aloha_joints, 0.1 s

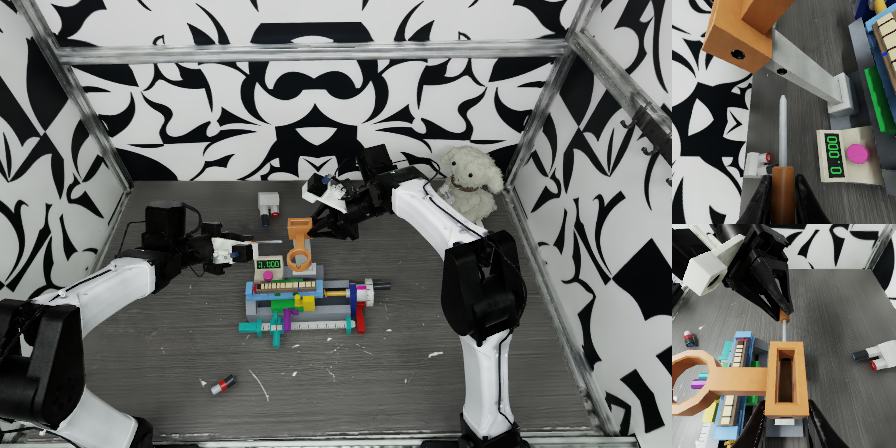R joints 21 119 104 -47 -54 -54, 408 -5 207, -2 85 -52, 100 1 -1, 26. L joints -7 90 54 1 38 81, 398 141 166, 52 -70 -49, -69 -1 -73, 14. Camera -130 -47 861, 64 -1 -77, -1 -100 0
[-0.125, 1.577, 0.934, 0.020, 0.665, 1.409, 0.16, 0.365, 2.074, 1.824, -0.812, -0.934, -0.944, 0.29]

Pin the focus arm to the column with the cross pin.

[-0.125, 1.577, 0.934, 0.020, 0.665, 1.409, 0.00, 0.368, 2.063, 1.780, -0.764, -0.931, -0.940, 0.13]
